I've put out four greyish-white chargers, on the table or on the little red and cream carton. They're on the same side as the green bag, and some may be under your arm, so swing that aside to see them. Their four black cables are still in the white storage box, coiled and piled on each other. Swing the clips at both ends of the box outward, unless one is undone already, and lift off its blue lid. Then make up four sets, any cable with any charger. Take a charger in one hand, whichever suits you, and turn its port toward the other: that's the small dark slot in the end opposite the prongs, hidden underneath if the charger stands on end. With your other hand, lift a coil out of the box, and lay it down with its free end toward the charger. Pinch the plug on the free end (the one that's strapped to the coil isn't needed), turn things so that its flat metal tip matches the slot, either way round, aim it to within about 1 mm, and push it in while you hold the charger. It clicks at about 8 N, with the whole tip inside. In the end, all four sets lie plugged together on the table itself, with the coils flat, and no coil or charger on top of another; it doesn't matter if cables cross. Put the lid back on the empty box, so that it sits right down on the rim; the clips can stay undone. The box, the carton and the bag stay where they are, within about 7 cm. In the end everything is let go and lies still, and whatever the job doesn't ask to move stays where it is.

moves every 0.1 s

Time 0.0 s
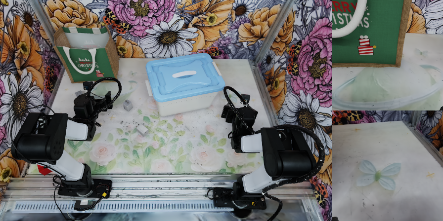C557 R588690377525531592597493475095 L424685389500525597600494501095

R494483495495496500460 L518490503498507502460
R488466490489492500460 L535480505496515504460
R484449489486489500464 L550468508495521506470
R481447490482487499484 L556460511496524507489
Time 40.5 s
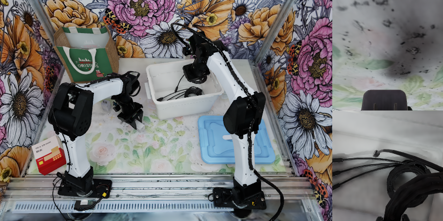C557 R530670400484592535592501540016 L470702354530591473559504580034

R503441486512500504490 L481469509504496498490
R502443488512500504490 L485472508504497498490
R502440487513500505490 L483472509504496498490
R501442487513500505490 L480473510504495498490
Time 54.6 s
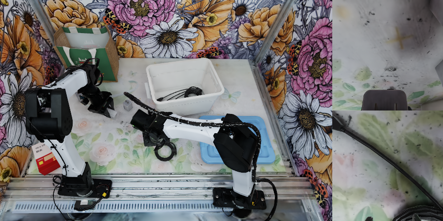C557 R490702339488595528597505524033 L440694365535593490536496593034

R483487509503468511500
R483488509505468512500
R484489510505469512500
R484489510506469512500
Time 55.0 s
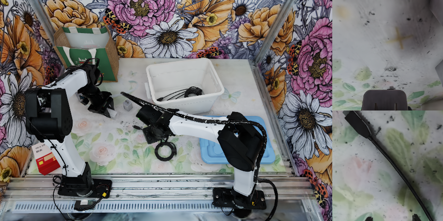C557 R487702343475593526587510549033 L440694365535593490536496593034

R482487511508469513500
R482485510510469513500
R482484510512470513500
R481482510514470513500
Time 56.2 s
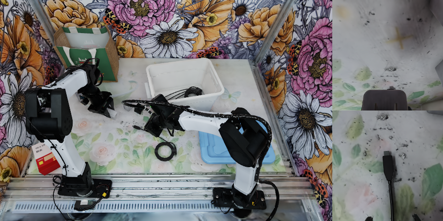C557 R481699353445579525543501590033 L440694365535593490536496593034

R491495499504490507500
R493497496502493506500
R494499495500494505500
R496499495499495504500
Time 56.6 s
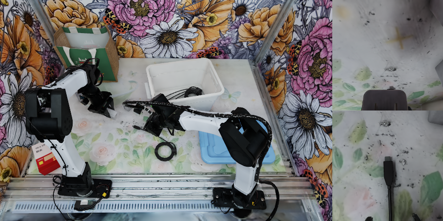C557 R480698353442578525539499592033 L440694365535593490536496593034

R495499496499496504500
R497499497499497504500
R498499498500498503500
R499499499
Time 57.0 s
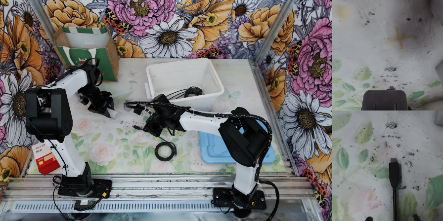C557 R479699352439576522536501593033 L440694365535593490536496593034

R499498500
R499497500
hold
hold
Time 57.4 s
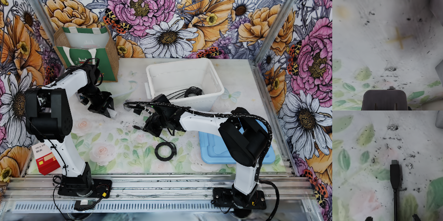C557 R479699352438576522536501593033 L440694365535593490536496593034

hold
R492493506503500507506
R483487511505500514506
R476494516508499520500
R472503519509500524500
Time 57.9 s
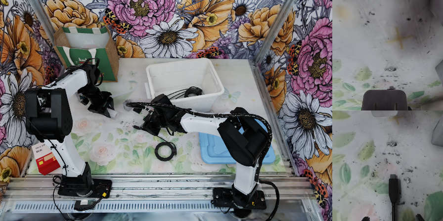C557 R475697355430566526534500594039 L440694365535593490536496593034

R477518515506500519500
R484524511503500512500
R488517508502500508500
R490509508503501507500
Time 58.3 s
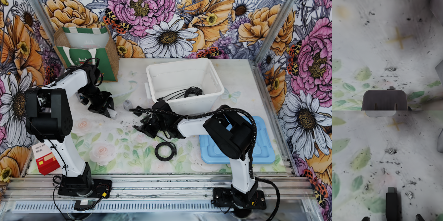C557 R471704357423558527534501594039 L440694365535593490536496593034

R493508506502501505500
R496513504500501503500
R497515502
R498516501
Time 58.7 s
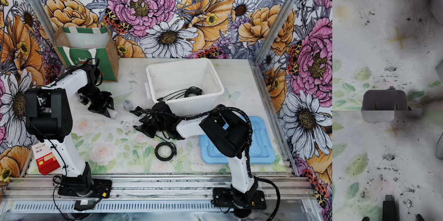C557 R469706358421554528534499594039 L440694365535593490536496593034

R498517501
R498518500
R498517500
R499514500
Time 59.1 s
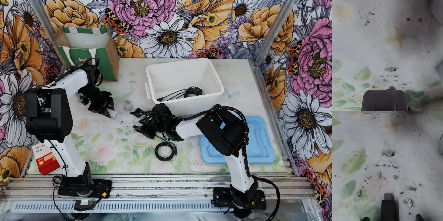C557 R469709358421554529534500594039 L440694365535593490536496593034

R499510500
R499508499
R500509499
R500509499
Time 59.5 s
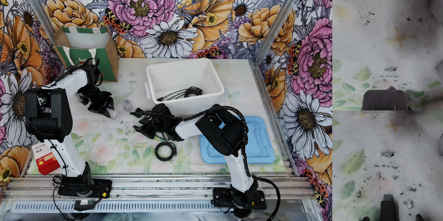C557 R469709359421554529534500594039 L440694365535593490536496593034

R500509499
R500506499
R500502499
hold
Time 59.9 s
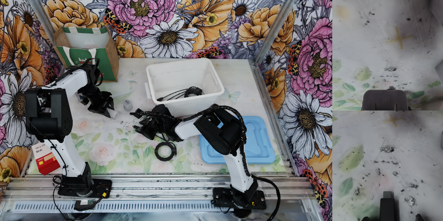C557 R469711358421555528535501594039 L440694365535593490536496593034

hold
R500501500500500500461
R500501500500500500461
R500501500500500500483
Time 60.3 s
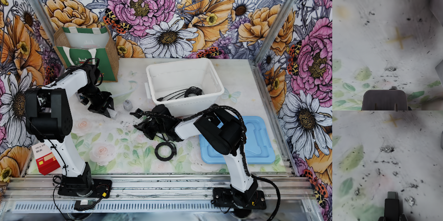C557 R469711358421555528535501594012 L440694365535593490536496593034

R500500500500500500488
R500500500500500500488
R500500500500500500488
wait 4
R502488497502500499490 L512500498501500499490
R503478495503501498490 L522499496502501498490
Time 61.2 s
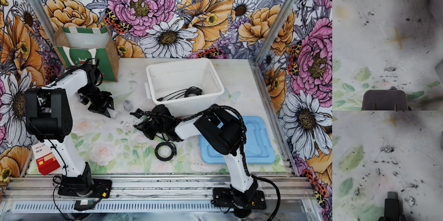C557 R469711358421555528535501594012 L441695365535593491536496593034

R505470495504501498490 L528499495502501498490
R504471497504501498490 L524498493502501497490
R502468498506501499490 L521495495502499497490
R503473497506501498490 L518493496503498496490
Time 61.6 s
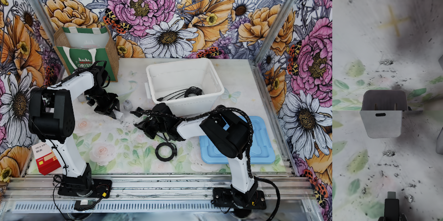C557 R470706357422555530536500593012 L447696364535593490537496593034

R504474496506501498490 L518493496503499496490
R504474496506501498490 L519493495503500496490
R504475498506502498490 L517493495503500496490
R503477498506502498490 L515493495503500497490
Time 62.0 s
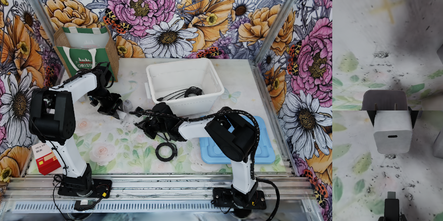C557 R471702356423556532536497593012 L451696364536593492538494592034

R503478498506501498490 L515493495502500497490
R503478498506501499490 L515493495502500496490
R503479499505501499490 L513493495502499496490
R503481500505501499490 L510493496502499497490
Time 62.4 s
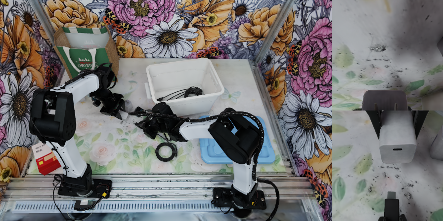C557 R472700355424556533537495593012 L453696363537593492537493592034

R502483500504500499490 L508493496502499497490
R501484500504500500490 L507493497502500497490
R501484500504500500490 L506493496502500497490
R500483500504500501490 L506493496502500497490
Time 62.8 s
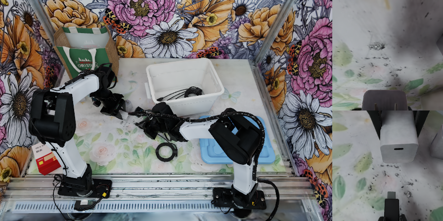C557 R472700355425557533537495593012 L454695363537592493537492593034

R500483500504500501490 L505494496
R500485501504500501490 L504496498
R500491501 L502500499
R500498501
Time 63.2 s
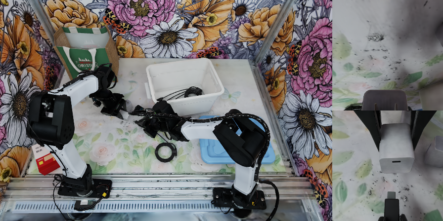C557 R472695355424555535537492593012 L455694363539592495537490592034

hold
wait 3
L502504501
L504509502501500500490
L505512499500500500490
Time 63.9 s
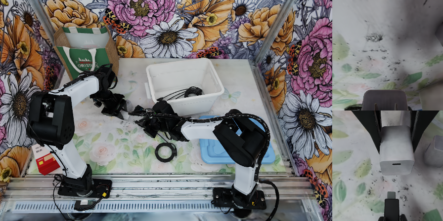C557 R472695355424555535537491593012 L456695362539592495537489592034

L504513497498500500490
L502511497
L503508498
L504507498498500499490
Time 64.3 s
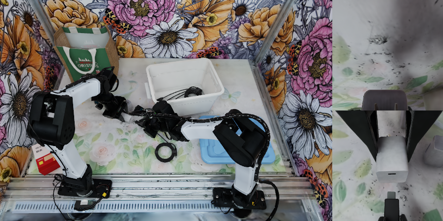C557 R472695355424555535537491593012 L457697361540592494537490592034

L506505498
L506504498
L506504498498501500490
L506504497
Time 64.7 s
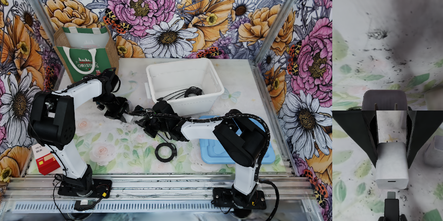C557 R472695355424555535537491593012 L458697360540591494538490592034

L504504498
L502504499
L500504500
L499504500
L500504500
L500504500
L500504500
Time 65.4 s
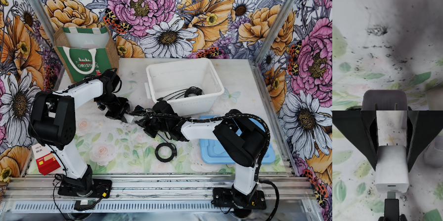C557 R472695355424555535537491593012 L459698360540591493538490592034

L500503500
L500502500
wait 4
L501500500
L502500500
L502501500499500499490
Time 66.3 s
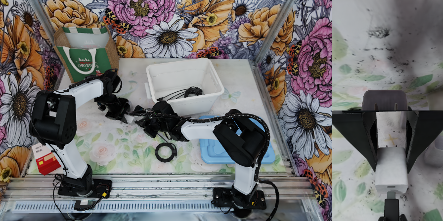C557 R472696355424555535537491593012 L459698360540591492538491592034

L503501500
L503501500
L503499500
L503499500
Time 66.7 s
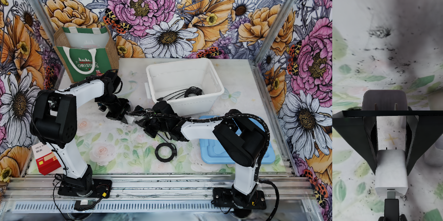C557 R472696355424555535537491593012 L460699360541591491538492592034

L503499500
L503499500
L503499499
L503499499
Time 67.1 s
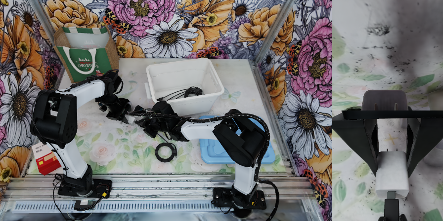C557 R472696355424555535537491593012 L461699360541591491538492592034

L502499499
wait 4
R502495507502503501490 L499501495498501501490
R503491513504505502490 L498503490495501502490
R505489517505506502490 L496504487494501502490
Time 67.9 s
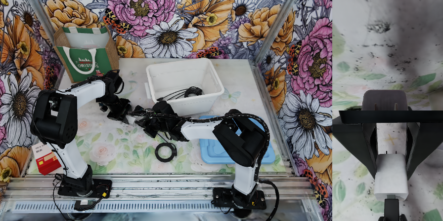C557 R472696355424555536537491592012 L461699359541591491538493592034

R506487519505507502490 L494505485493501503490
R505486520506507502490 L493505484492501503490
R506485522506508503490 L492506482491501504490
R506485522506508503490 L492506482491501504490
R506485522506508503490 L492506482492501504490
R506485522506508503490 L492506482492501504490
R506485522506508503490 L492506482492501504490
R505484522506508503490 L493505481491501503490
R504484520506507503490 L493505480491501503490
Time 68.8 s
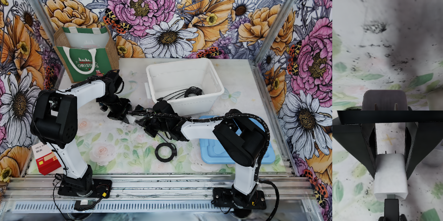C557 R473695356425555536538491592012 L461699360541591492538492592034

R500487511504504503490 L496503484492501502490
R497489505503501503490 L499502488494501500490
R495491501502499503490 L501501491495501499490
R495491501502499503490 L500501491495501499490
R494493498501498502490 L501500493497501499490
R493494495500497502490 L502499495497501498490
R492496493500496502490 L503498497498500498490
R491497490499495502490 L504498499499500498490
R491498489499495502490 L503498500
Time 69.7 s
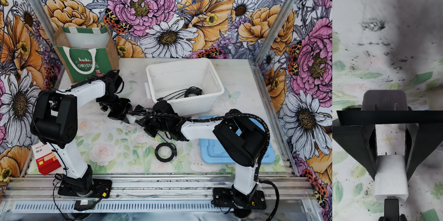C557 R473695356425555536538491592012 L462699360542590492537491592034

R492497492500496502490 L502499498
R493495494500497502490 L501500496498501499490
R493495494500497502490 L501500496
R493495494500497502490 L501499496
R493495494500497502490 L501499496
R493495494500497502490 L501499496
R493496494500497502490 L501499496
R493496494500497502490 L501499496
R495496496500497502490 L501499496
R495496496500498502490 L501500496
R495496497 L501500497
R496496498 L501499497
R496496498 L502499498
R497496499 L502499499
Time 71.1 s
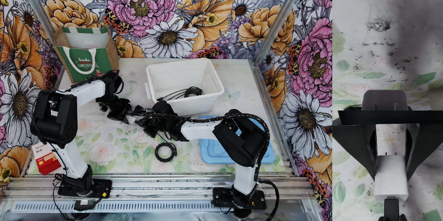C557 R472695355424555536537491592012 L461699359542590490538493592034

R497496500 L502500499
R498496500 L502499500
R498496500 L503499500
R492487502503498504490 L510497495498501496490
R487479503505498507490 L516496491496502493490
R483473504507497509490 L520494487495503492490
R481468505508497510490 L524493485494504490490
R480467505508497511490 L524493485494504490490
R479465505509497512490 L527491483494504488490
R477463505509496512490 L530490481493505487490
R476461505510496513490 L532488480493505486490
R475460505511496513490 L534487478492505485490
R474458505511496514490 L536486477492506483490
R473457505511495514490 L538484475491506482490
R473456505512495515490 L539484475491506482490
R473456505512495515490 L539484475491506482490
R473456505512495515490 L539484475491506482490
R473456505512495515490 L539484475491506482490
R473456505512495515490 L539484475491506482490
R473456505512495515490 L539484475491506482490
R473456505512495515490 L539484475491506482490
R473456505512495515490 L539484475491506482490
R473456505511495515490 L539484475491506482490
R473456505511495515490 L539484475491506482490
R473456505512495515490 L539484475491506482490
R472456505512495515490 L544480472490507479490
R471456504512495515490 L548477469489508477490
R471456504512495515490 L548477469489508477490
R471456504512495515490 L547477470489507477490
R472456505512495515490 L543481472490507480490
R473456505512495515490 L538484475491506482490
R474456505511496514490 L534487478492505485490
R475456506511496514490 L530490481493505487490
R480465505509497511490 L524492485494504490490
R484472505507497509490 L520494488496503492490
R487478504506498507490 L516495491497502493490
R489482504505498506490 L514496493497502495490
R491485504504499504490 L511497495498501496490
R492488503503499504490 L510497496499501496490
R492489503503499503490 L510497496499501496490
R494491503503499503490 L508498497499501497490
R496494503502500502490 L506498499500500498490
R497496502501500501490 L504499500
R499499502501500500490 L502499501500500500490
R499499502 L502500501
R499499502 L502499501
R499499502 L503499501
R499499502 L503499501
R499499502 L502499501
R499499502 L502499501
R499499502 L502499501
R499498502 L502499501
R499498502 L502499501
R494490502503499503490 L508497496499501497490
R489482503504498506490 L513496491497502494490
R489481501508500502490 L513495491500504491490
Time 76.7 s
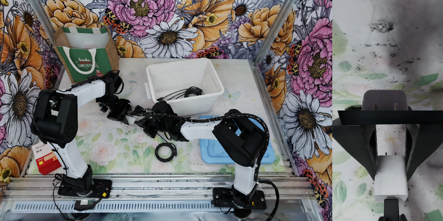C557 R472696355424555535537492592012 L461699359541590489538494592034

R489479499511503499490 L513493491503506487490
R489477498514505495490 L514492490507508484490
R490474499516506493490 L516488491510509480490
R493469502517507493490 L518482495513509478490
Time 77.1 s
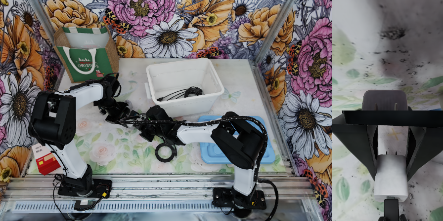C557 R470697352431560541539482590012 L460701356545589490542489590034

R495466505518508493490 L521478498514510476490
R497466504518509493490 L523477497514510475490
R497467503518509493490 L523477496514511475490
R497468502517508492490 L522477495514511475490
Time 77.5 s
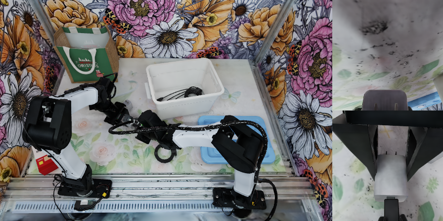C557 R470695351442562554542466584012 L460700357555584497546473585034

R497468502517508492490 L522476495514511475490
R497468502517508492490 L522474495515511475490
R497469502517508493490 L521474494515511475490
R496471502516507493490 L520475493515511476490
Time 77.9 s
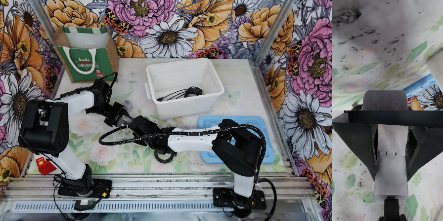C557 R470692350455561565541449576012 L462697356567575502546457578034

R495473502516507493490 L519476493515511476490
R494475502515507492490 L517477493515511477490
R493477502516508492490 L516478493515511478490
R493478501515508492490 L515478492515511479490
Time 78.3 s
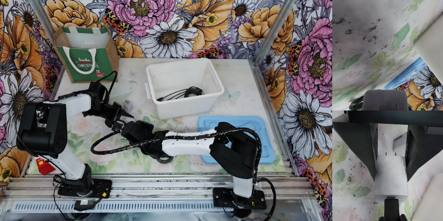C557 R470689349468557576538435566012 L464694357577563505544441568034

R493479501515508493490 L515478492515511480490
R494480500515507493490 L514477491515510480490
R493481500515507493490 L513478491515510479490
R493482499514507492490 L513478489515511479490
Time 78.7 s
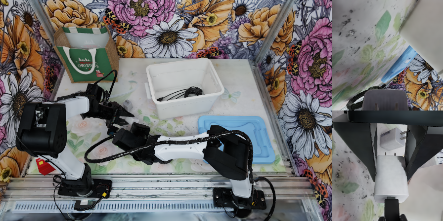C557 R470687348480549585533422553012 L465692357585552507539428558034

R493482500514507492490 L512478490515511480490
R495483499513507491490 L513478489515511480490
R495486498513507491490 L513480487514511480490
R495488497512507490490 L512482486513511480490
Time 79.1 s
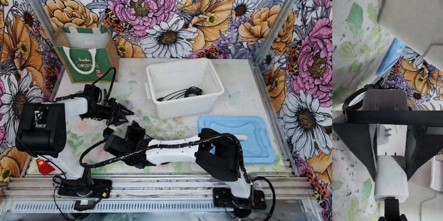C557 R470684347492539592526412539012 L465687357591540508533416543034

R495489497512506490490 L512483486512511480490
R496490496511506489490 L512483485512511480490
R496490496511506489490 L511483484512511480490
R496491496511506489490 L510484484512511481490
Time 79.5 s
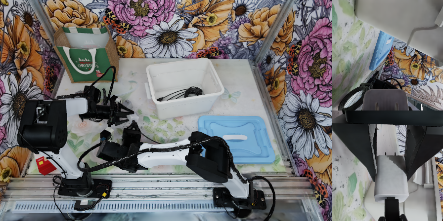C557 R469682346503527596517405526012 L466684357596526506524408530034

R497491496511507489490 L510485484512511482490
R497493497508505493490 L510488485508509487490
R498494499504503497490 L509490486505507491490
R498496499 L508493486502505494490
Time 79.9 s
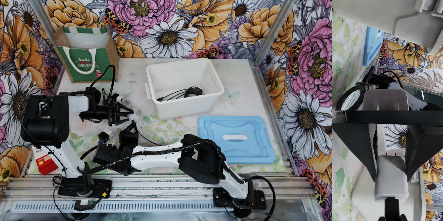C557 R469680345510518598509402517012 L467682356599516502516403519034

R497498500 L508496487500504496490
R497500501 L508498487498504497490
R497501501 L508499488498503497490
R497501501 L508500488498503498490
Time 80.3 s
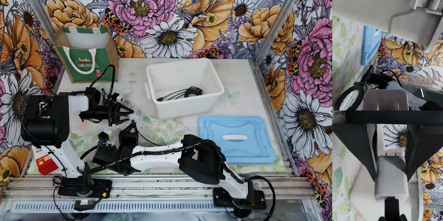C557 R469679345510517598508402517012 L467681356599515502514403518034

R497502501 L508500488498503498490
R497502501 L507500488498503499490
R497502501 L507500488499504499490
R497502501 L507500488499504499490
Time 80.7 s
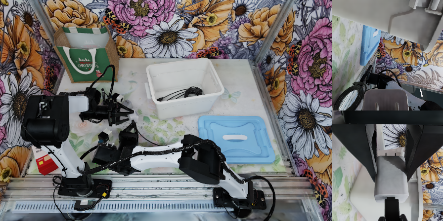C557 R469679345511517598508402516012 L467681356599514502514403518034

R498501503 L505500492498502499490
R500501504499500501490 L503500496497501499490
R500502510498501504490 L507500488494502498490
R500504514497502506490 L510499482492504497490
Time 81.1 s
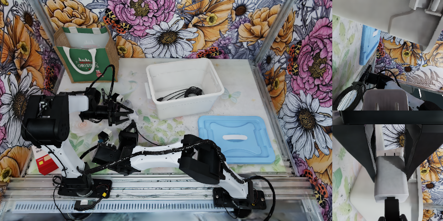C557 R469679345511517598509402516012 L467681356599514502513403520034

R499504513497501506490 L511499481492505497490
R498501516498502508490 L512500477491506498490
R498499518498502510490 L514502473490507498490
R497498520498502511490 L515503470488507498490
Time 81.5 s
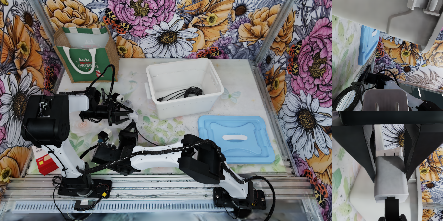C557 R469679345511517598510402516012 L467680356599513502513403520034

R497498521498502512490 L516504468487507499490
R496497522498503513490 L516505467486507499490
R496495522499503514490 L517506465486508499490
R495491523500503516490 L517507464486509500490
